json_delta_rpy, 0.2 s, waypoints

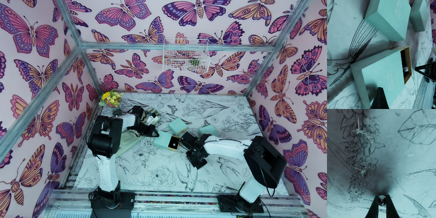R 186 -102 17, -1 0 -100, -84 -54 1, 14. L 343 108 48, -3 -75 -66, -38 -60 71, 0. Camera -120 68 861, 64 1 -77, 2 -100 1

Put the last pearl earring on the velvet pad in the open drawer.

{"right": {"position": {"x": -0.1, "y": -0.5, "z": 7.4}, "grip": 0.06}, "left": {"position": {"x": -1.8, "y": 4.6, "z": -5.8}, "rotation": {"roll": 2.1, "pitch": 1.0, "yaw": 0.5}}}
